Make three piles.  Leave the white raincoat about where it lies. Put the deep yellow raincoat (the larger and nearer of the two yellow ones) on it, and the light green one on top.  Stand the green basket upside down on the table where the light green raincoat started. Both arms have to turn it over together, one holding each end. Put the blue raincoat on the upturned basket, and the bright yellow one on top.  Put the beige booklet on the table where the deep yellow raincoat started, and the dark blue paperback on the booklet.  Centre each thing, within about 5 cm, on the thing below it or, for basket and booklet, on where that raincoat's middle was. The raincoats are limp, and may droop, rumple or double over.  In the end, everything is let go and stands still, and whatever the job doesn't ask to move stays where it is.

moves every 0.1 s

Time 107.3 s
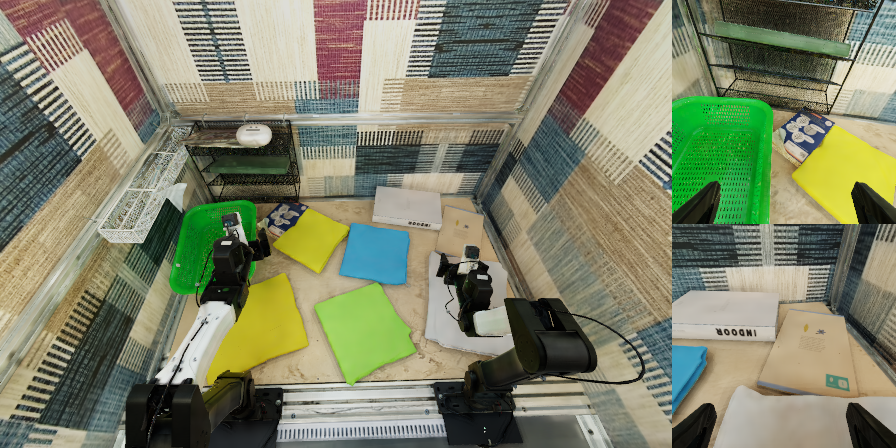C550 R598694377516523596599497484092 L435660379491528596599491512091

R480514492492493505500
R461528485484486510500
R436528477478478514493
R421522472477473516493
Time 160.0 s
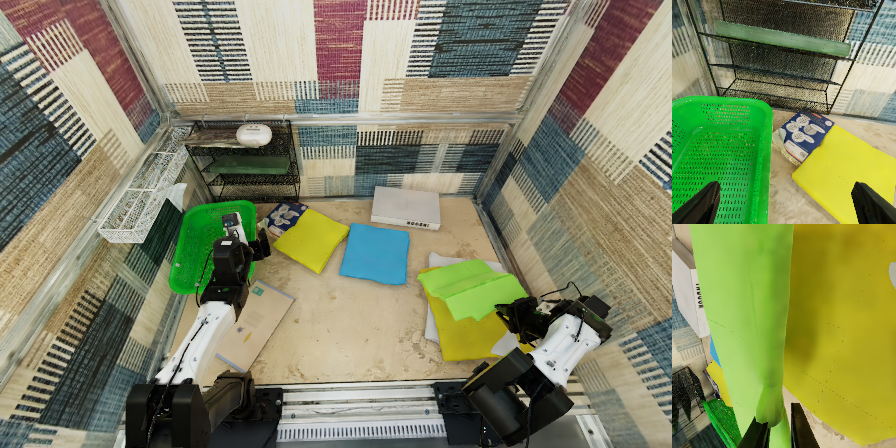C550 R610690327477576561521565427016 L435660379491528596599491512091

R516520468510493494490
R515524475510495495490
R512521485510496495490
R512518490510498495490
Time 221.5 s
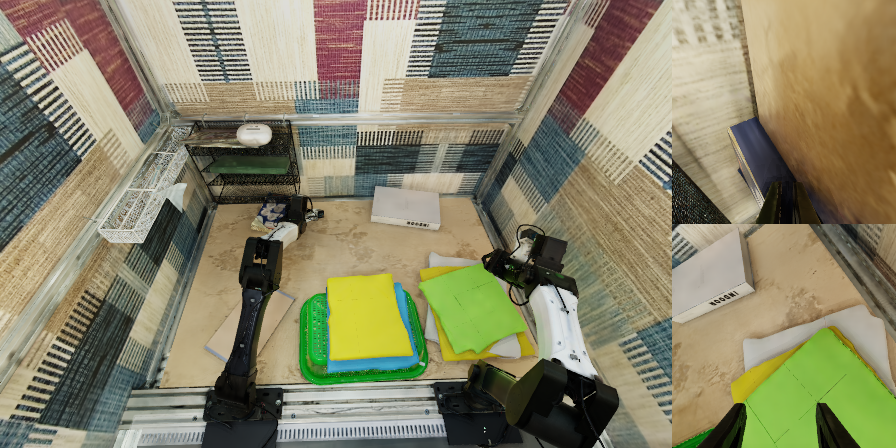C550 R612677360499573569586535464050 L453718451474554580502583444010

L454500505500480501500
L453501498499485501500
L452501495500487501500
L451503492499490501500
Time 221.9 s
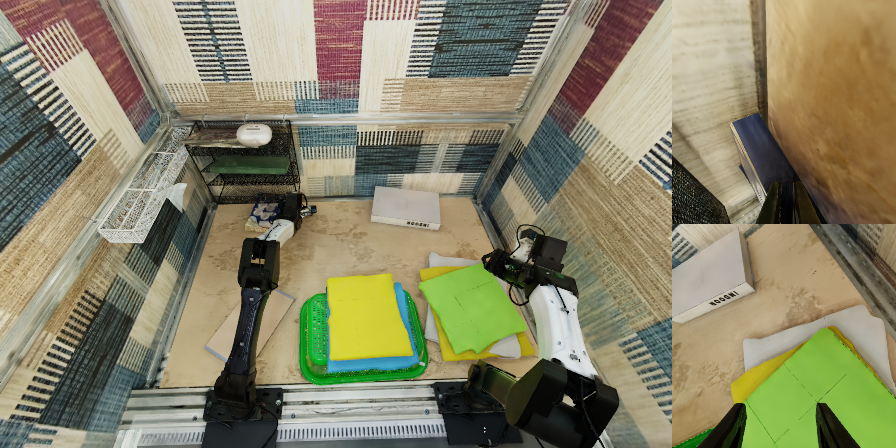C550 R612677360499573569586535464050 L445718453467554578508584446010

L452503490498492501500
L453499490499494501500
L452499488497496502500
L452499489496497502500
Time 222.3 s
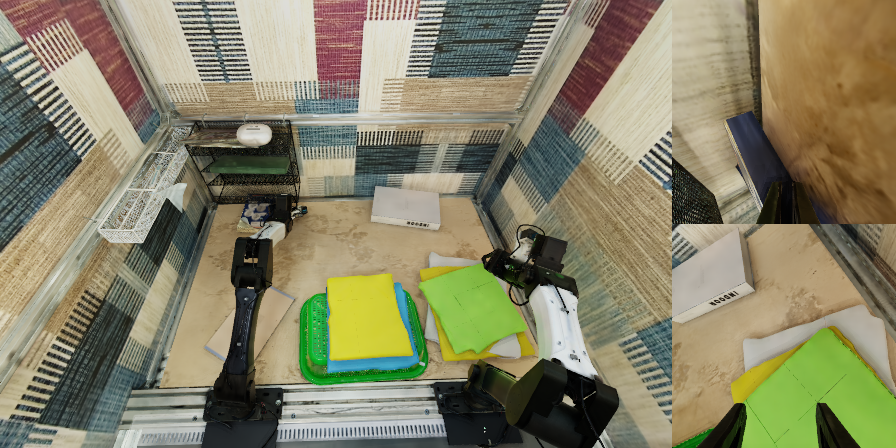C550 R612677360499573569586535464050 L434719452463552577510584447010

L452500491496497502500
L454500492496498502500
L456500492496498501500
L458500492496499501500
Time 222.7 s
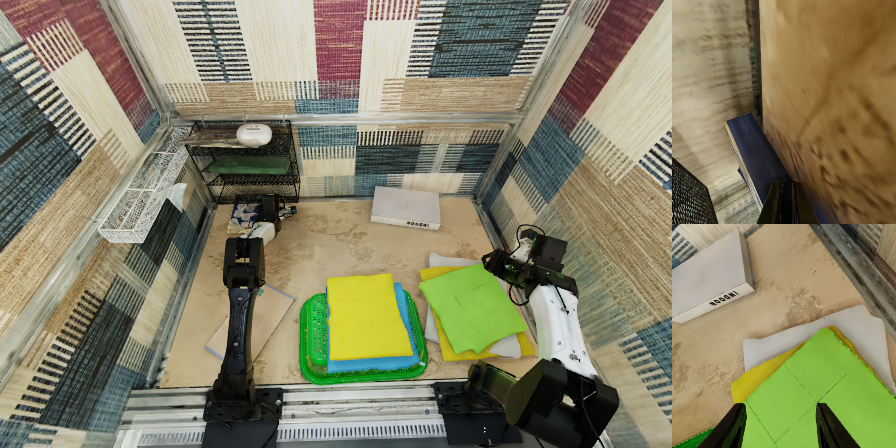C550 R612677360499573569586535464050 L423719452463552577510584448009

L458499492496500501500
L459499492496502501500
L459499492496503501500
L459499491496504501500
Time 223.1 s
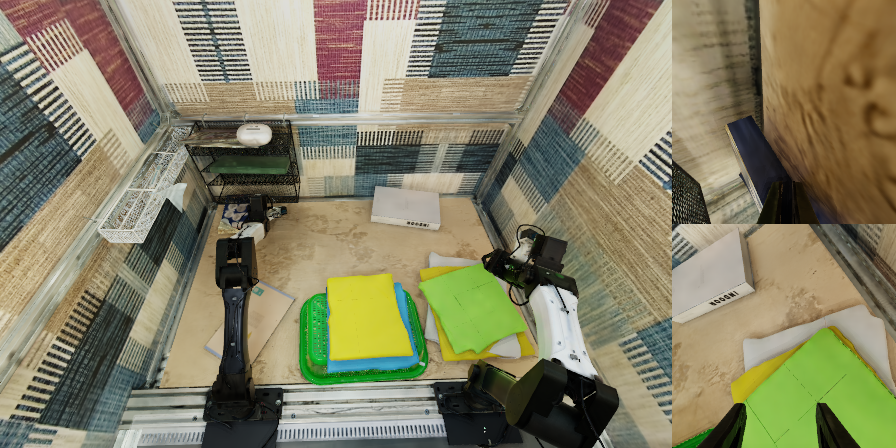C550 R612677360499573569586535464050 L415719452465552577509584447009

L459499490496505501500
L458500488496505501500
L459501487495505501500
L457500487496502501500
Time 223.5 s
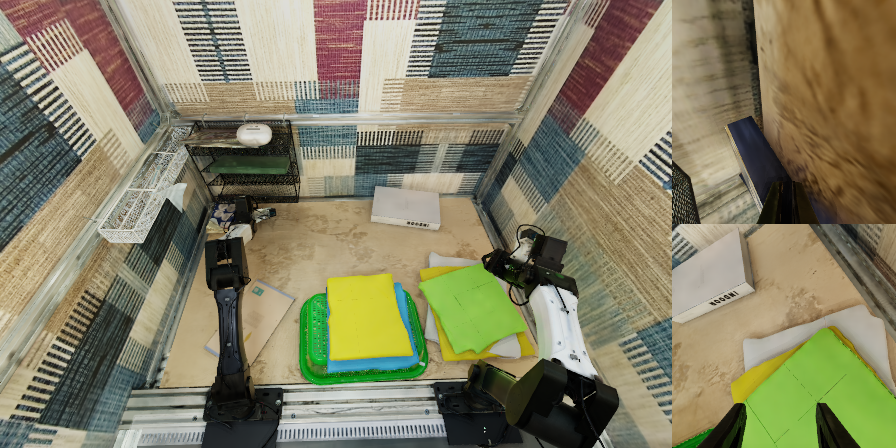C550 R612677360499573569586535464050 L403719451469552579506584447009

L456500487496500501500
L467500488496499501500
L478500490496499500500
L488500493496499500500
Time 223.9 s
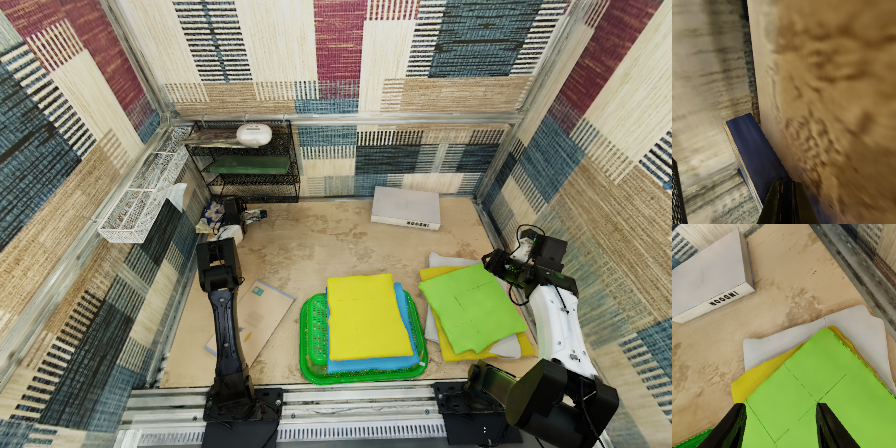C550 R612677360499573569586535464050 L396719450470553579505584446009

L490500493497498500500
L490500493496498500500
L491500493497498500500
L491500493497498500500
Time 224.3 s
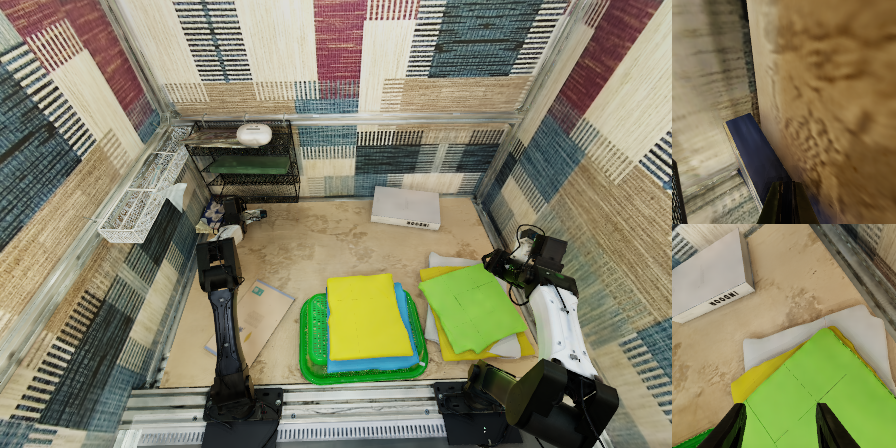C550 R612677360499573569586535464050 L396719450470553579505584446009

L491500493497498500500
L492500494497498500500
L493500495
L494500497
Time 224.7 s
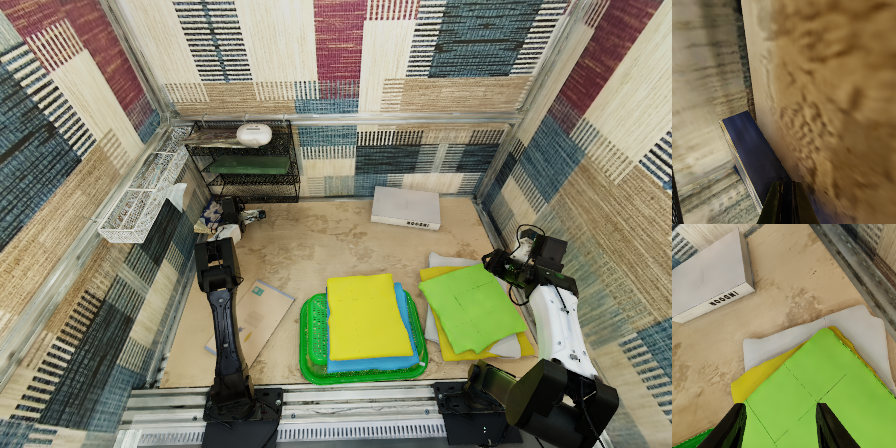C550 R612677360499573569586535464050 L395719449470555578506582444009

L495500498
L496500499
L496500499
L497500499
L497499499
L497500499
L496500499
L497500499
L497500499
L497500500
L497500500
L497500500
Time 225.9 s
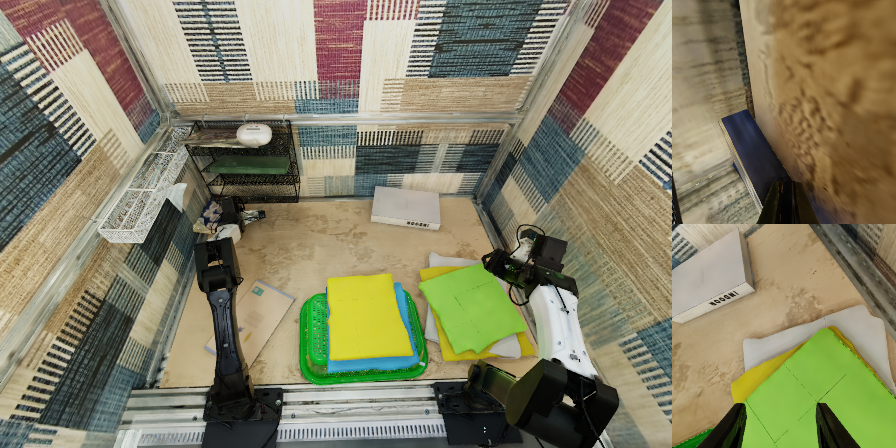C550 R612677360499573569586535464050 L394719449469556577506582443009

hold
hold
hold
hold
L503496493502501500500
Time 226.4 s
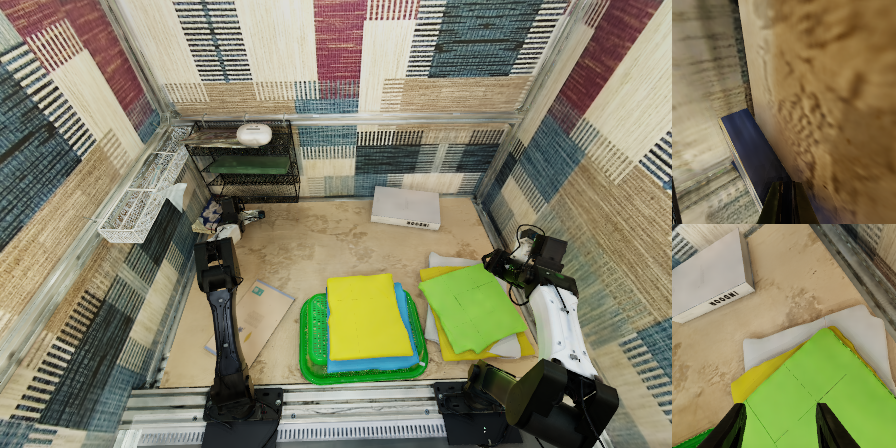C550 R612677360499573569586535464050 L394719448469556577506582443009

L507492485504501501500
L511486466501501500500
L519480456499503499500
L524473452498506497515
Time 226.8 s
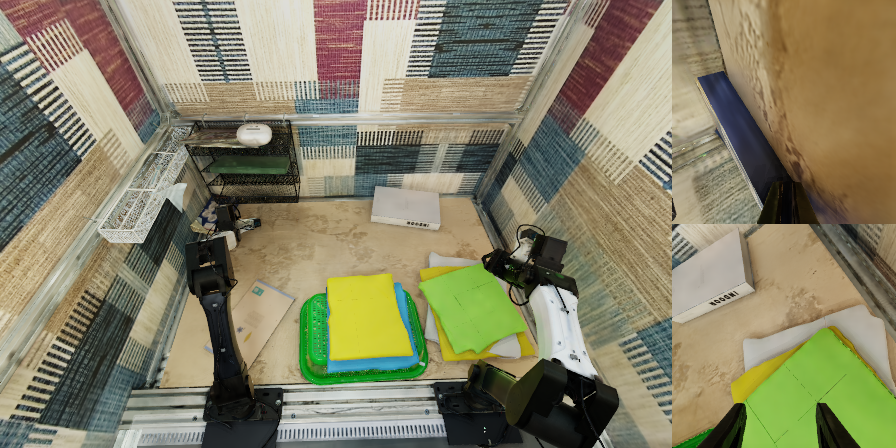C550 R612677360499573569586535464050 L390719433464559572509579440012

L530465457499510495515
L520462469499512493523
L507463476499513490516
L488468486500512488523
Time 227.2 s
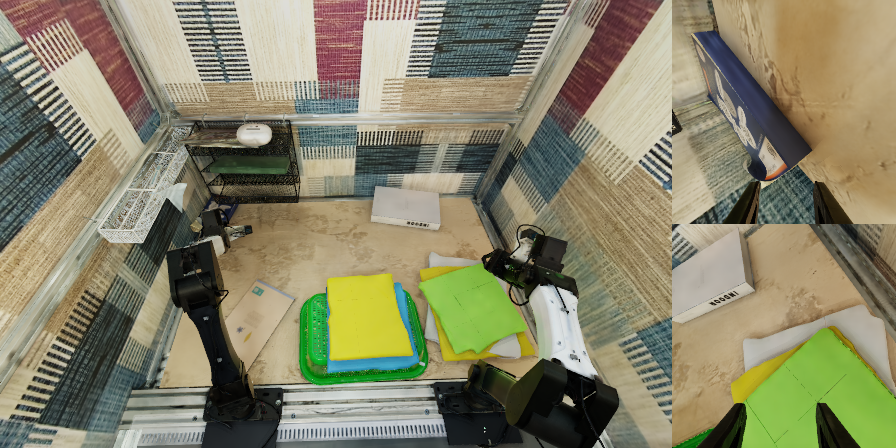C550 R612677360499573569586535464050 L387711419464564569511576436038

L478477487499511486515
L480483494499511486519
L485479502502512487512
L496480511504512490512
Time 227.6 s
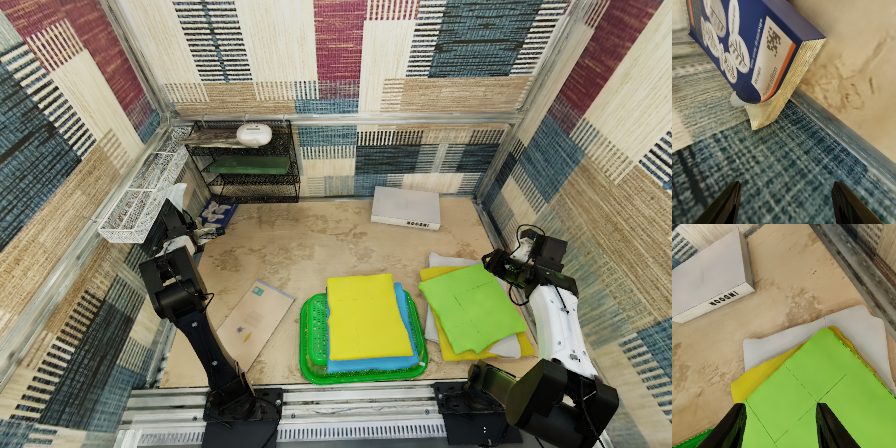C550 R612677360499573569586535464050 L366705409467569564522572434065

L504487514505512491506
L518496517504513492500
L527502520503513493500
L531503522503513494500
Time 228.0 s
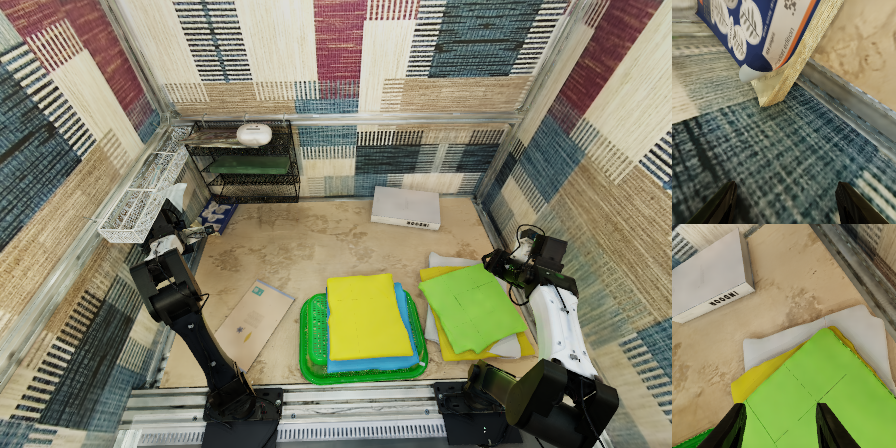C550 R612677360499573569586535464050 L361702407469570565524571434069

L530501523504513495500
L529499524504512495500
L529497525505512496500
L525498521504510496500
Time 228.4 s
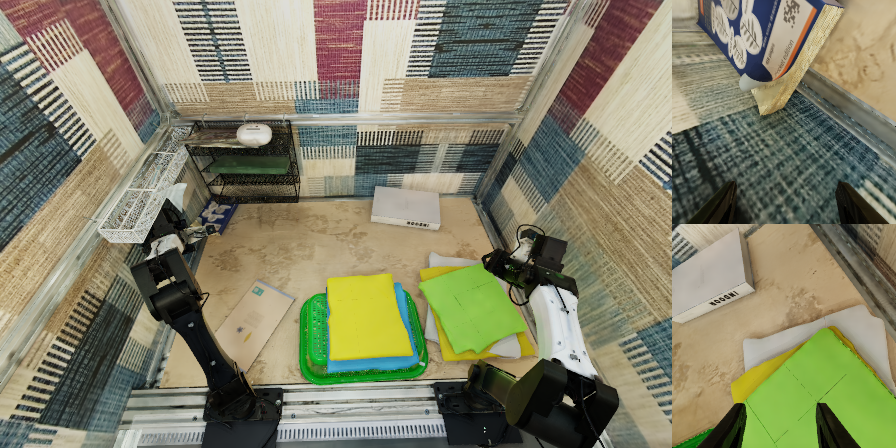C550 R612677360499573569586535464050 L363703409473570566523572434069

L523499516504509496500
L515498511503506497500
L505498505502503499500
L500497502
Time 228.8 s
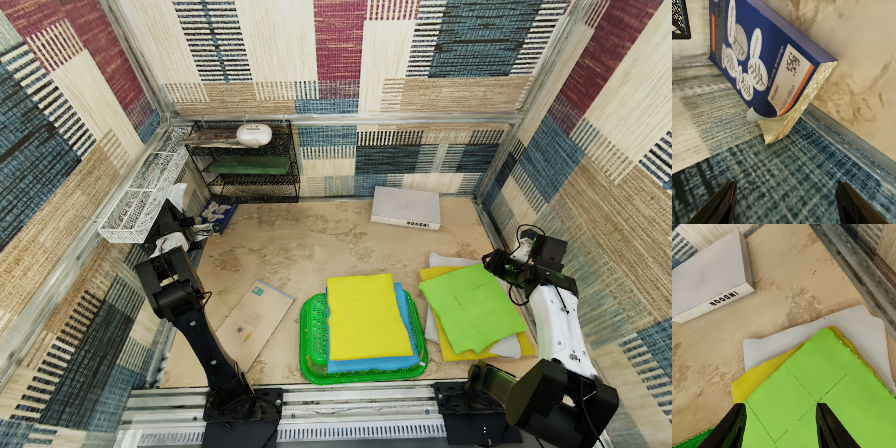C550 R612677360499573569586535464050 L369703412480569569521572434069

L498498501
L497498500
L497498500
L498499500
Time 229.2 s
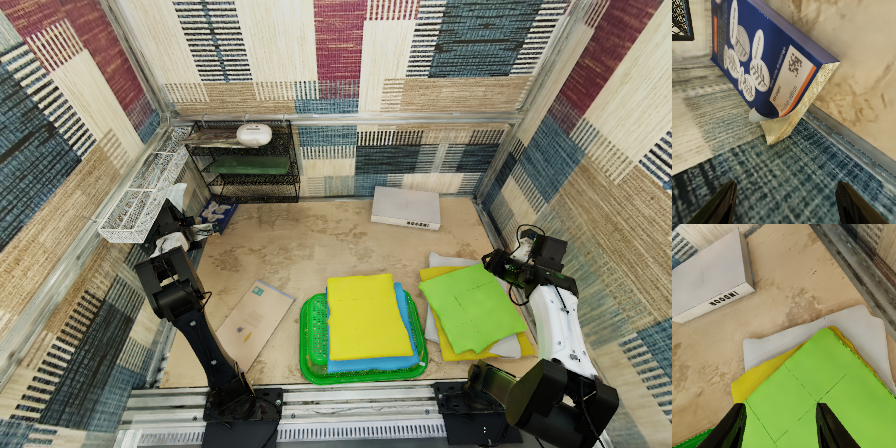C550 R612677360499573569586535464050 L369703413480569570520573434069

hold
L495507507
L490515514500501500500
L487522519
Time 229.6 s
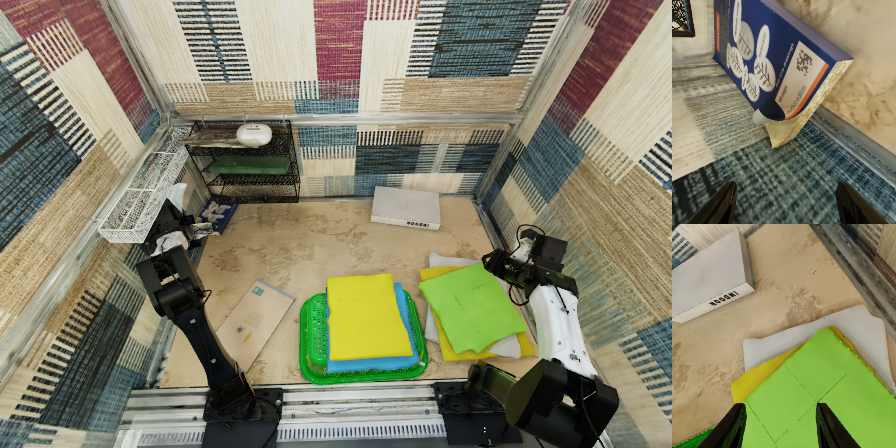C550 R612677360499573569586535464050 L367704416479568571520573435069

L488527519500502500500
L491527514
L494524512
L495522509500501499500
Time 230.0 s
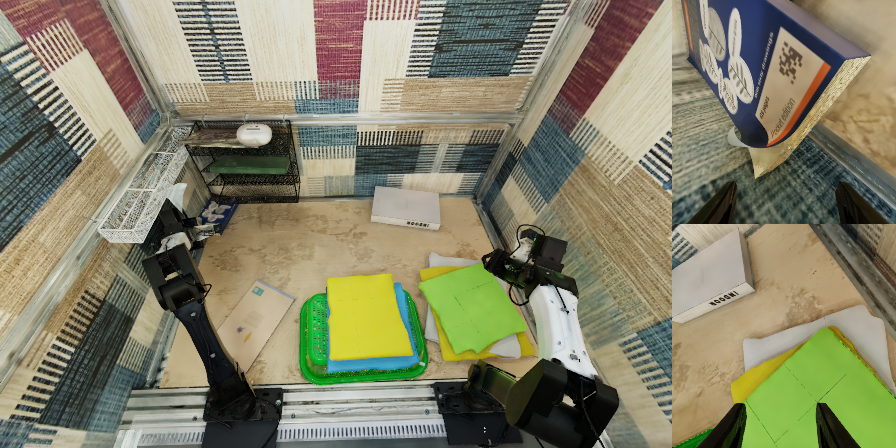C550 R612677360499573569586535464050 L364714421481569570519573434069

L496522509499501499500
L498518511
L500515512
L501510514
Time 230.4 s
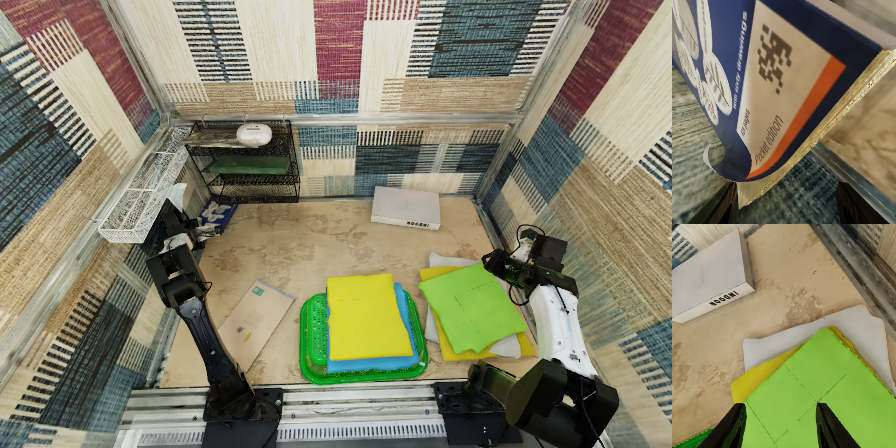C550 R612677360499573569586535464050 L362719425481568571518573434069

L502507514
L502506514
L502508512498499498500
L501506514499499499500
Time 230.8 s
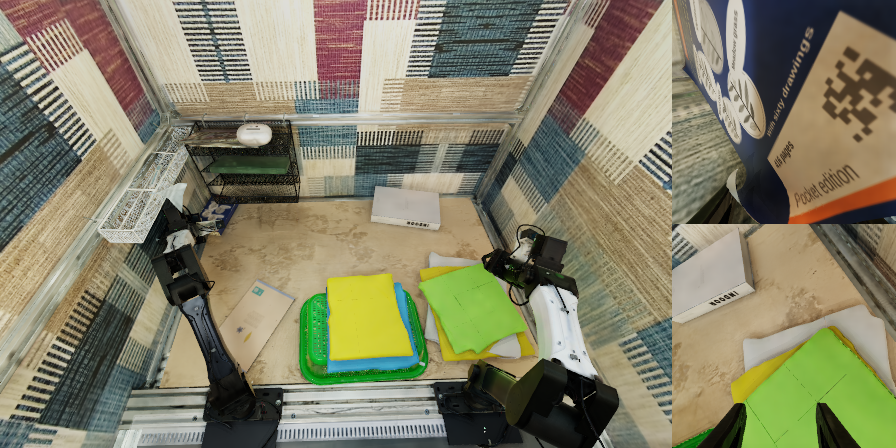C550 R612677360499573569586535464050 L362718432481566573516575436069

L500504516501498499500
L499492518507499501500
L498479520514499503500
L501471512520501504491
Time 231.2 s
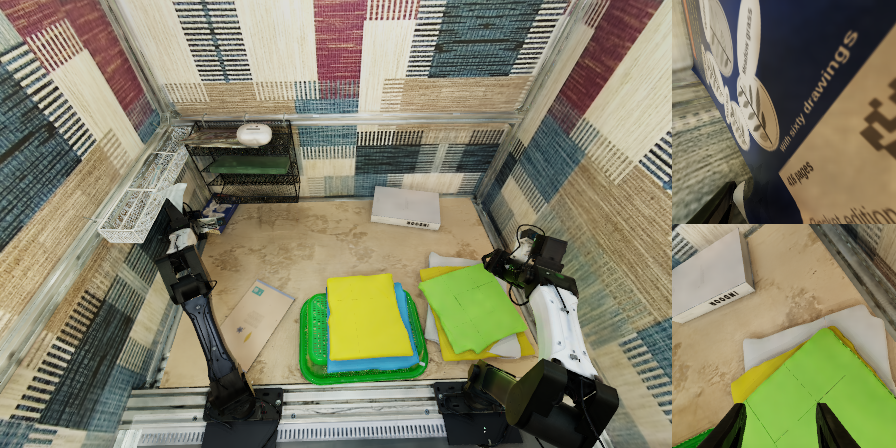C550 R612677360499573569586535464050 L362717436480561577514579440068

L505466506525502505490
L515460500527508504488
L523448500529513504493
L525450502527518503489
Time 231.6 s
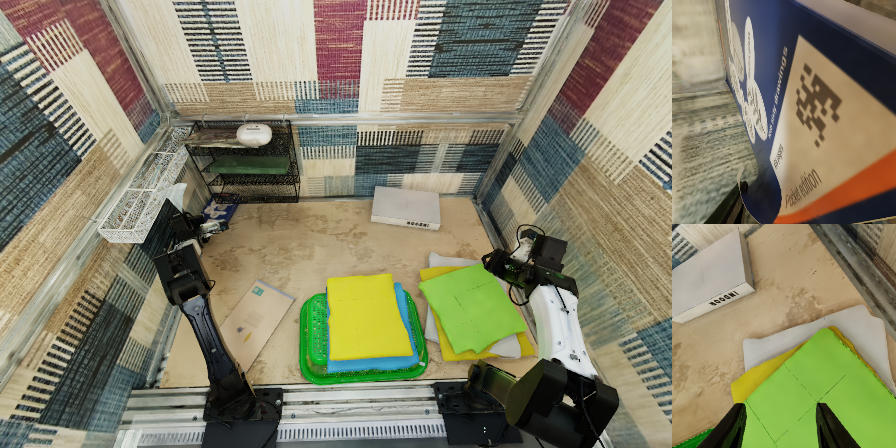C550 R612677360499573569586535464050 L366716435484545588508589455053

L527451502526522502492
L519461503520519502479
L511470502516514502482
L505475501511509502461
